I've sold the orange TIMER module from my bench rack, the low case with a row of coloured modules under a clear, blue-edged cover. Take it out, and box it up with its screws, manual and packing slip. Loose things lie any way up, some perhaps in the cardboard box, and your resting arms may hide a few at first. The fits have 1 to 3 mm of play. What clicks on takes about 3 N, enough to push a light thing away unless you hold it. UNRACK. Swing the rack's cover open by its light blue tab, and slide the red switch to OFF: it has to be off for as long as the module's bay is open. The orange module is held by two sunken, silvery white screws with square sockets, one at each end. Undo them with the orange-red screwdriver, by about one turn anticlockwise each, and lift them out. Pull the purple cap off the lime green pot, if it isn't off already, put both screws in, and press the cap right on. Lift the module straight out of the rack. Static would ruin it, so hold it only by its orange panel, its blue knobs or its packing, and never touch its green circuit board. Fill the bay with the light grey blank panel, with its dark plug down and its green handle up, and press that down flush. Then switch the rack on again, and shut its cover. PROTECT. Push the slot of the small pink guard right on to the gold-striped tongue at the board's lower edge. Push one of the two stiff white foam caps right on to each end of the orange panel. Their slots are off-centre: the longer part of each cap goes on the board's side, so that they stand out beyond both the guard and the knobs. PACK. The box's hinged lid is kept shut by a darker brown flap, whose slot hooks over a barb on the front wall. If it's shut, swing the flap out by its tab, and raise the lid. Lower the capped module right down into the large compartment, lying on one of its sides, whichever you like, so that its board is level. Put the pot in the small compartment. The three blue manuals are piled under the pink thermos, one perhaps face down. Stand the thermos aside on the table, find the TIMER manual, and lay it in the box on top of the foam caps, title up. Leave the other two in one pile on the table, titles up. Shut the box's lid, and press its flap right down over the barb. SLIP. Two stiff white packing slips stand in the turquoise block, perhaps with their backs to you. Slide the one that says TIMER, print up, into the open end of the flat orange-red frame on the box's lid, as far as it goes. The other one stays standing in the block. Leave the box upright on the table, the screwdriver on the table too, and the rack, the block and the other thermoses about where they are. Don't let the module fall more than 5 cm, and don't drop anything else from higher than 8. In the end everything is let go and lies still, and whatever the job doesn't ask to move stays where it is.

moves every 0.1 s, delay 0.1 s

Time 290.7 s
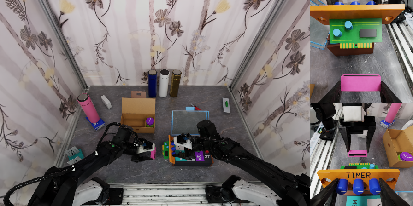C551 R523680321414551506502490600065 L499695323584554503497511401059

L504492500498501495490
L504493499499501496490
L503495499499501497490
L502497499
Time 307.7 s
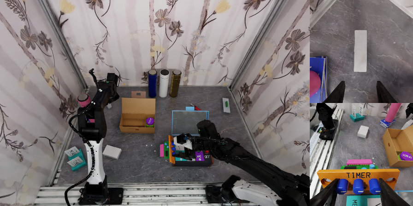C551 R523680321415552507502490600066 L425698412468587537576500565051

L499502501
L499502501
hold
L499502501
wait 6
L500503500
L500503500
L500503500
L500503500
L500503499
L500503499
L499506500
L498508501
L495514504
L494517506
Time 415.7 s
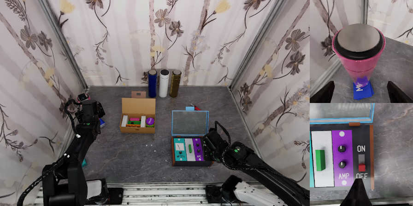C551 R569694323502591541600499497002 L410673377455548576586500551085

hold
hold
hold
R501501499
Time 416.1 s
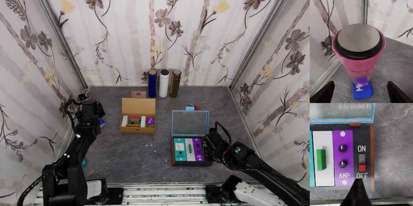C551 R569694323501591541600500497002 L410673377455548576586500551085

R501501499
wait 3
R501503499
R501505500
R502509500501501500500
R501511502503501501500
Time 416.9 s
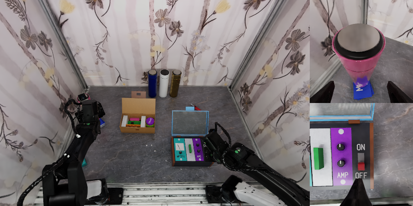C551 R570695322502592540600499498002 L410673377455548576586500551085

R501513504504500501500
R500512506505500502500
R499510509505500502500
R498508511506500502500
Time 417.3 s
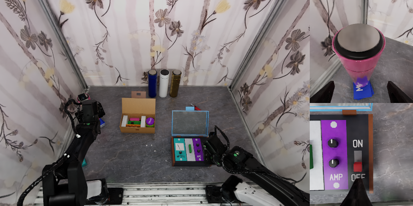C551 R571701321502591540600499498002 L410673377455548576586500551085

R497503516505500502500
R497499518504500502500
R497496517504500501500
R495495515503499501500
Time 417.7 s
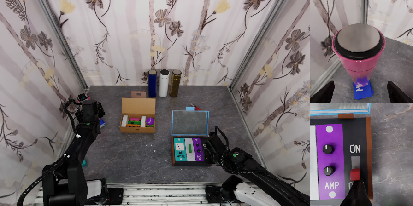C551 R572703324502590543600500496002 L410673377455548576586500551085

R494495516503499501500
R495493518504500502500
R494492519505500503500
R494491519505500502500
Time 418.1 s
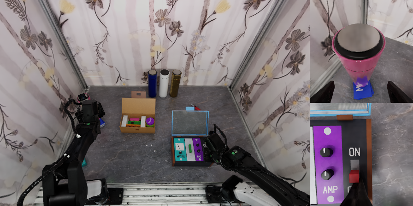C551 R572703325502591542600499497002 L410673377455548576586500551085

R494491519505500502500
R494491517505500502500
R494491516505500502500
R494492514505500502500
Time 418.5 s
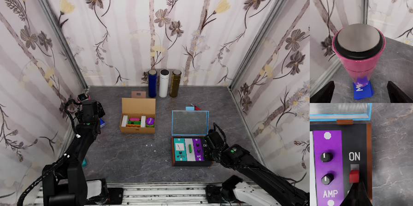C551 R572703327502591541600499498002 L410673377455548576586500551085

R494492513505500502500
R494492513505500502500
R494492513505500502500
R495492512505501502500
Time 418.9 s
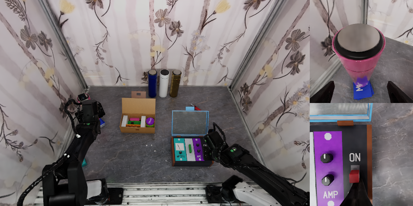C551 R572703328502591541600499498002 L410673377455548576586500551085

R495493510504500502500
R496494507504500502500
R496494506503500502500
R496494506503500502500
R496488502504500502500
R495482498504500502500
R493468505504500502540
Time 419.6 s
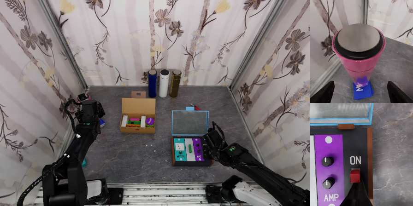C551 R572702328503591542600498497002 L410673377455548576586500551085

R492458511503501502540
R491458527501502500540
R493471532495502496529
R493482537492501493519
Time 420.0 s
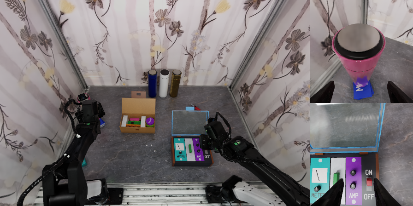C551 R565683341496584554600507497064 L410673377455548576586500551085

R490485540491500493505
R488486541492499494500
R487483543494499496500
R487489544493499495500
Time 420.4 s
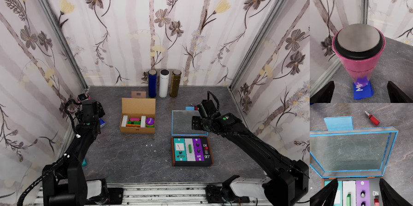C551 R558674362499584554600504496069 L410673377455548576586500551085

R487495543491498495500
R489501537490498495500
R491505531490499495500
R498512510489499495500
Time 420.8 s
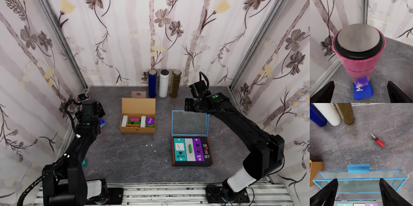C551 R552668381499583556600504496069 L410673377455548576586500551085

R503516493489499495500
R508518482488499495500
R508517481489499495500
R507516482490499496500
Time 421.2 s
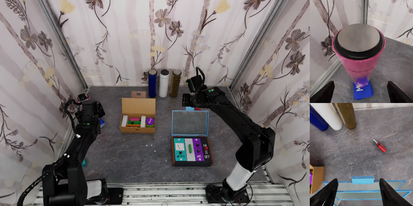C551 R550668385499583555600503497069 L410673377455548576586500551085

R507516483490500496500
R506515485491500497500
R505513487492500497500
R504510491494500498500
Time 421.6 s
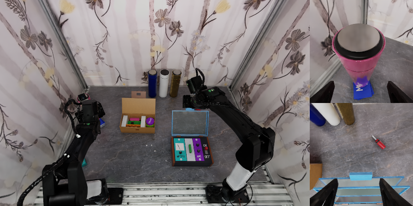C551 R551669383501586552600501497069 L410673377455548576586500551085

R503508494496500499500
R501506497
R501505499
R500503500
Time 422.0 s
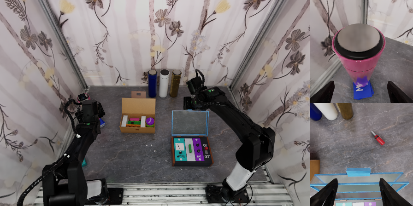C551 R552671381501588548600500497069 L410673377455548576586500551085

hold
hold
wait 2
R499503502
R498506504
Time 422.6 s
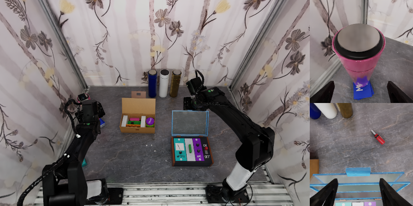C551 R552672381502588548600500497069 L410673377455548576586500551085

R498511507
R497512510
R497510510
R497507510
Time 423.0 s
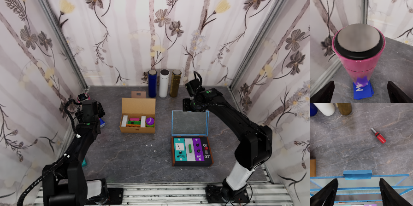C551 R552676381502589546600499497069 L410673377455548576586500551085

R497504510503500501500
R498504510503500501500
R498505509
R499504507
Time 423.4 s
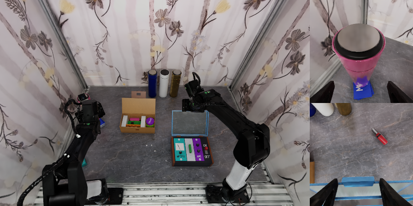C551 R551679383502589546600499497069 L410673377455548576586500551085

R498503507
R498502508
R498501507
R498500505
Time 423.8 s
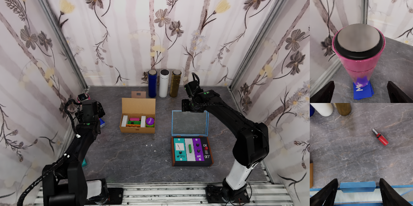C551 R551681385502588547600499496069 L410673377455548576586500551085

R498499504
R498498503
R498498503
R498498503
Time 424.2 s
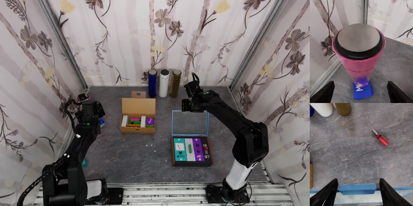C551 R551681385502588547600499496069 L410673377455548576586500551085

R499499502
R499499502
hold
hold
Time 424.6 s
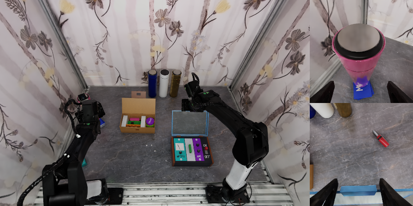C551 R551681385502588548600500497069 L410673377455548576586500551085

hold
hold
R500500500500500500476
R500500500500500500476
R500500500500500500487
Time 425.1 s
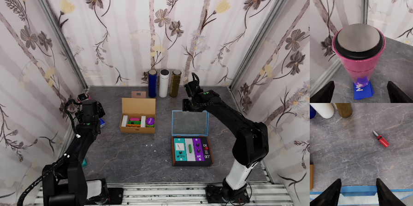C551 R551680385502588548600499497050 L410673377455548576586500551085

R499499500500500500495
R499500500500499500495
R499500500500499500495
R499496497500500500505
R499493494499500500500
R499486487
R500479481497500500500
R501471471496500500500
R501465461495500500500
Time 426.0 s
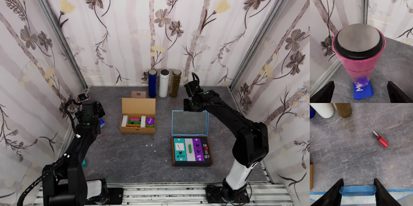C551 R551680385502588547600499497050 L410673377455548576586500551085

R501461451494500500500
R500458444494501500500
R500462438493501500500
R501468436493502500500
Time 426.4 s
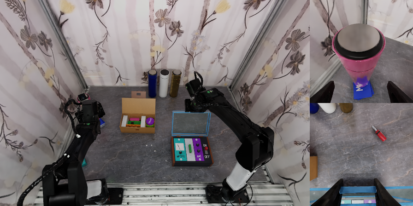C551 R551673377502590544600499498050 L410673377455548576586500551085

R501475435492502500500
R501481434492501501500
R501488433492500501500
R500493432491499501500
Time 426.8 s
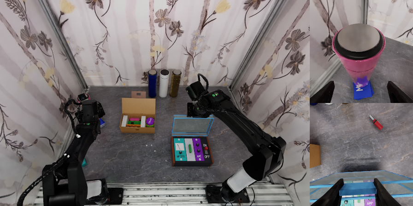C551 R551666364503591542600499495050 L410673377455548576586500551085

R500499432490498500500
R499505432489497500500
R500512433488496499500
R499517433487496499500
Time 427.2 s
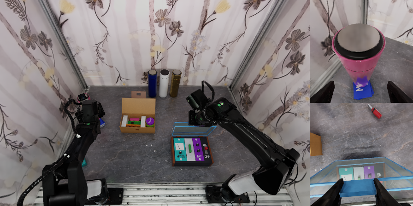C551 R551665349503591541600501492051 L410673377455548576586500551085

R499523434486495499500
R498529434485494499500
R498536436483494498500
R498541439482494498500
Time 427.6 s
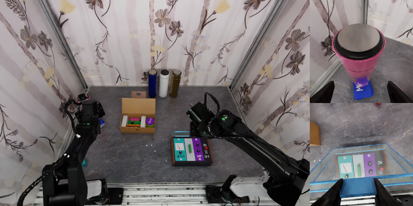C551 R551668337502592540600502491051 L410673377455548576586500551085

R498546444482494497500
R499551448482494497500
R499555453482495496500
R499557457482495496500
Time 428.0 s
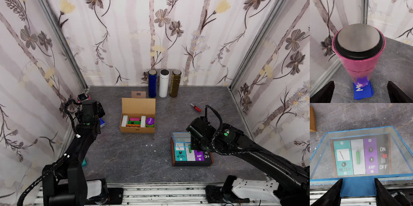C551 R551677323498594534600505493051 L410673377455548576586500551085

R499557465483496495500
R498548477489499497500
R499535488494501499500
R499529494497502500500
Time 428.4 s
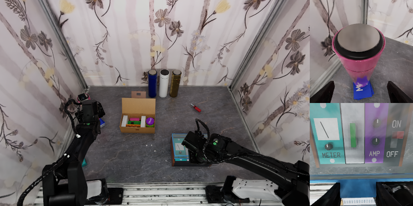C551 R551693313502598518600499499050 L410673377455548576586500551085

R499520497
R499516499
R499509501501503500500
R499505502501503500500
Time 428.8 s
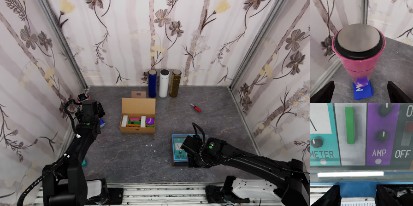C551 R551699311501599515600499500050 L410673377455548576586500551085

R500503502501503500500
R500502502502503500500
R500502502502503500500
R500502502502503500500
R500502502502503500500
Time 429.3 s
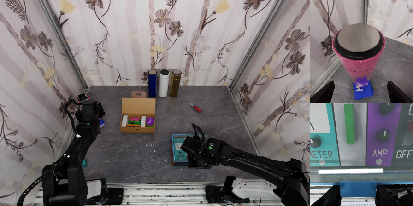C551 R551700311501599514600499500050 L410673377455548576586500551085

R500501502502503500500
R500501503502503500500
R500501503502503500500
R500503502502503500500
R500505503502503500500
R501507503502503500500
R501508503502503500500
R501506503502503500518
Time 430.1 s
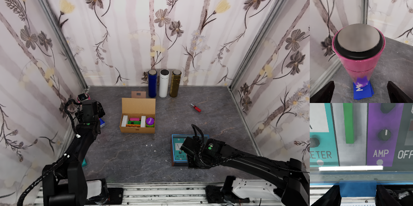C551 R551701311501599515600499500050 L410673377455548576586500551085

R500503503502503500518
R500500504502502500512
R501498505503502500500
R501498505503502500500
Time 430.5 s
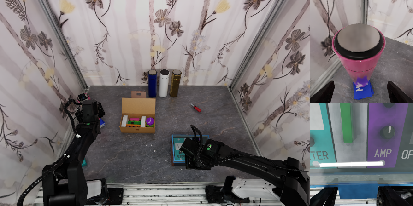C551 R551703310502599513600499499067 L410673377455548576586500551085

R501498505503502500500
R501493504503501500500
R501488503503501500500
R501476500503501500500
R501464499503501500500
R501462498
R504469495
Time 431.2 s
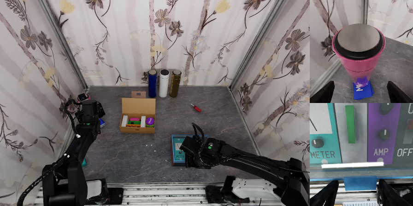C551 R549695312499598517600502496068 L410673377455548576586500551085

R509483491498499497500
R511492489496499496500
R510495490497498496500
R508494491497498497500
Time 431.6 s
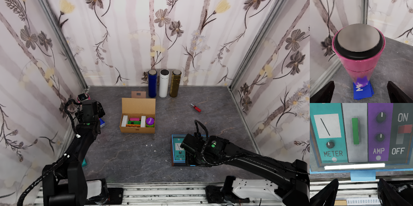C551 R549693312500598518600501495068 L410673377455548576586500551085

R507494491497498498500
R506494492497498498500
R505495493498498499500
R503497494
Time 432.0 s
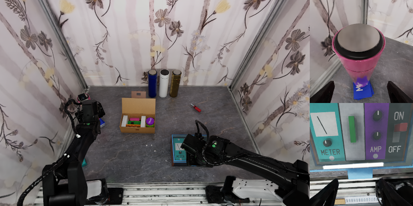C551 R551691311502598517600499495068 L410673377455548576586500551085

R502499496
R500500497
hold
hold
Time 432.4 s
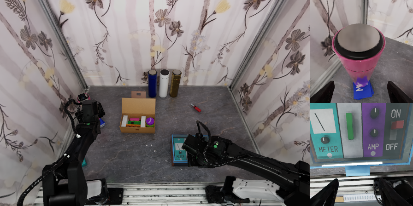C551 R552691310502599516600499496068 L410673377455548576586500551085

hold
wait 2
L497501504
L494503507
L490506514
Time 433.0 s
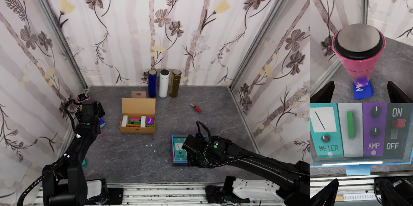C551 R551691310502599516600499496068 L410674377455548576586500551085

L488508519
L490503518
L493499518
L494496517503502501500
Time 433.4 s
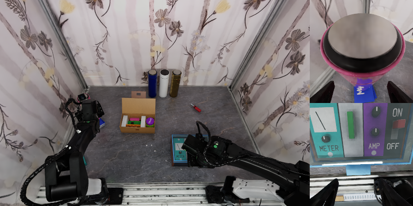C551 R551691310501599516600499496068 L407678380455550574586501551085

L493497517503502501500
L493499515
L494498513
L495497512
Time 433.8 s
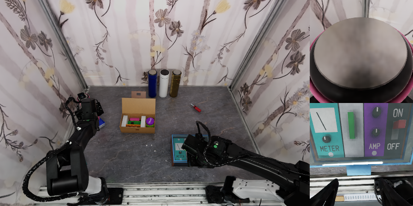C551 R551691310501599516600499496068 L405679383456550575586500551085

L495497513
L494498513
L495498511
L497497508
